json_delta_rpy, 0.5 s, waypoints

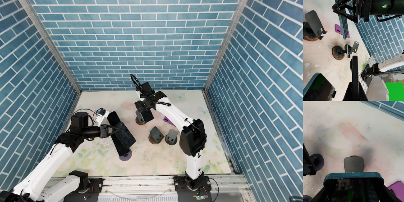R 415 -24 201, 47 33 -82, 52 -85 -4, 71. L 228 112 229, 28 -88 -37, -45 -47 76, 8. Camera -124 -76 884, 65 -1 -76, -2 -100 -1

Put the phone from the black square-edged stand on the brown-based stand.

{"right": {"position": {"x": 73.3, "y": 44.8, "z": -26.1}, "rotation": {"roll": 1.6, "pitch": -1.9, "yaw": -0.2}, "grip": 0.64}, "left": {"grip": 0.00}}
